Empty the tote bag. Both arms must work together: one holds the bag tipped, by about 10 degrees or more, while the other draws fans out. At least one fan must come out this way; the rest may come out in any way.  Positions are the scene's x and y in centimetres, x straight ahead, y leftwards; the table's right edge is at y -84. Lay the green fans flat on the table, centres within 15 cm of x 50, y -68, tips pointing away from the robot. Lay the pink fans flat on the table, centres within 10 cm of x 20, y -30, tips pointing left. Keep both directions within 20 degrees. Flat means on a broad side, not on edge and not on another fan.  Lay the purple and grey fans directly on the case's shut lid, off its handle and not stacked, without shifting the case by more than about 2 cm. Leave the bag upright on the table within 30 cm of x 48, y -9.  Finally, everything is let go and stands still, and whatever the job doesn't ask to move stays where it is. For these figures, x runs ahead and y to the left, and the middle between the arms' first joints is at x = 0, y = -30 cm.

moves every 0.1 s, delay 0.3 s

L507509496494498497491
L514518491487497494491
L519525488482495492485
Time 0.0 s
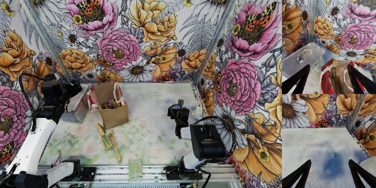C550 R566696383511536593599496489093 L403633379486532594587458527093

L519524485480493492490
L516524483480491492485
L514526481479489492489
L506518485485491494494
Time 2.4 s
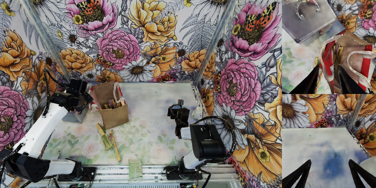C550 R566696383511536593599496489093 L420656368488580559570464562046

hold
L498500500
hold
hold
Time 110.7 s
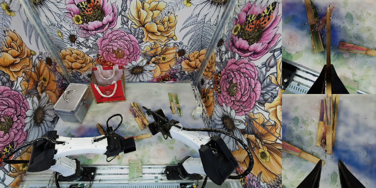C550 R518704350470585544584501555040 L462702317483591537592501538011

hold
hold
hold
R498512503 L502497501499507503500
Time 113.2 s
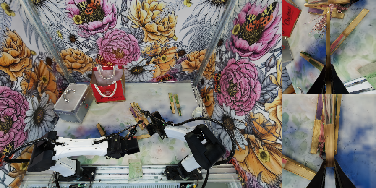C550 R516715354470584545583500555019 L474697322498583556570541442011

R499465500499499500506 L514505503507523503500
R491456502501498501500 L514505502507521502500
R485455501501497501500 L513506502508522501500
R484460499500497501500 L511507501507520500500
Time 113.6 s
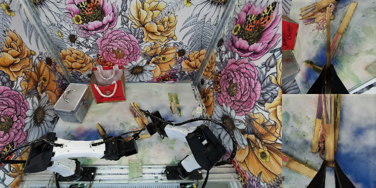C550 R516712354471585544583499556019 L474700323505580559550549429011

R474471498500495501500 L512506501507520500500
R466483497500494501500 L515505501507519499500
R458491498500493500500 L514506501507520499500
R455497501500494500500 L513506501507520499500
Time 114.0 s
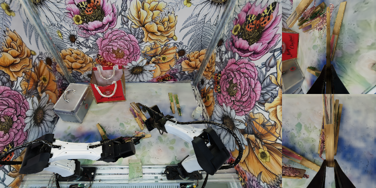C550 R511701356469584544581499559019 L475703323513578562534555424011

R455497503500495501500 L514505500507521499500
R454495505501496502500 L516505500506521498500
R468492506502498502500 L515503499504516497500
R470497507503498502500 L514500500502511496500
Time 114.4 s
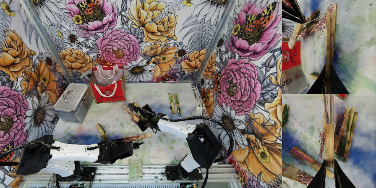C550 R498701354465585538574500568019 L475705323521574564519561423011

R473501507503498502500 L514498499500507495500
R470503508503498503500 L512498499499505495500
R473500507503498503500 L510500498499504495500
R478498508504499504500 L509500498499504495500
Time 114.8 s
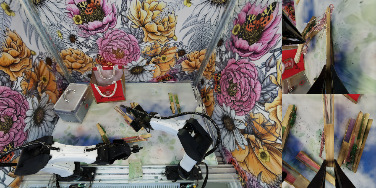C550 R488703353463586535569500572019 L477707324527572564508565424011

R481497509504499505500 L507500498499503496500
R484499508504499504500 L505500499499502497500
R486499507504499504500 L504499500
R487499506504499503500
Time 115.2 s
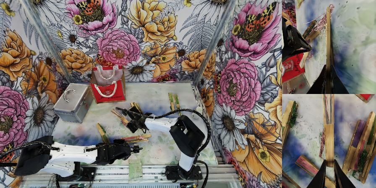C550 R483707353463587533566500575019 L478707323530571563507564424011

R487499505503499503500
R488502505503498503500
R489502504503498502500 L498501500
R490499504503498503500
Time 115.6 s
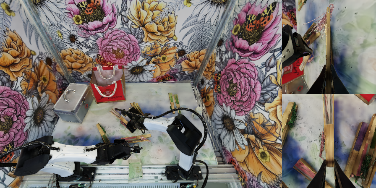C550 R481709354461586534566500575019 L480706323533571562507564423011

R492497502502499502500
R493496502502499502500
R494496501
R494496501
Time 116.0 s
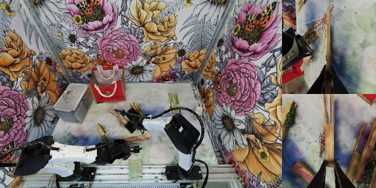C550 R479711355461585534565500576019 L480706323533571562507563423011

R494496501
R494496501
R496497502
R497498502
R498498502
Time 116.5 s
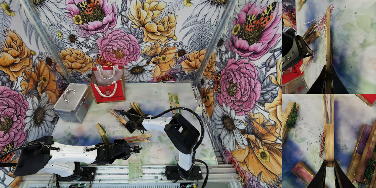C550 R479710355460585534564500577019 L480706323533571562507563423011

R498498502
R499498502
R499498502
R499498501
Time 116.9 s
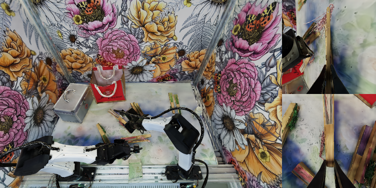C550 R478710355459585534564499577019 L480706323533571562507563423011

hold
hold
hold
hold
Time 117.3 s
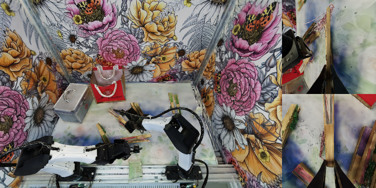C550 R478710355459584535564499577019 L480706323533571562507563423011

hold
R501513500 L499512500
R501525500 L500524500
R501528499 L501526500
R504526497 L503522501
R504515497499501500514 L507508502501500497500
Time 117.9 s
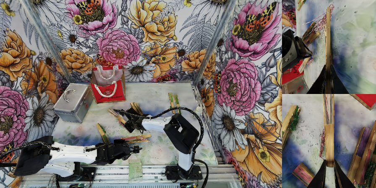C550 R477710356458584535564499577019 L479708323533571562507563423011

R502507498500501501514 L509501502501500496500
R503505498500500501509 L507500502501500497500
R505507496 L505502501
R506508494 L504503501
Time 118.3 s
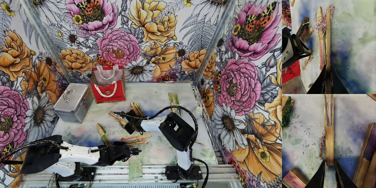C550 R477716356459584535564499577027 L478714323531572561506563423011

R507509494 L503503501
R506507495 L502501499500500499514
R504504497 L502498497500500499509
R501489499 L501496495500500500524
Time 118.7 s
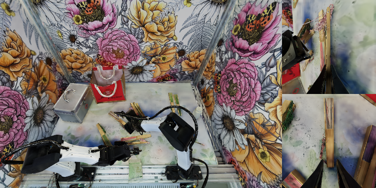C550 R477716356458583536564499577032 L479714323533572562507563423011

R501475500 L501495494500500500517
R502461500 L501495495500499500510
R501445502501501501500 L501495496
R499448503 L501495497
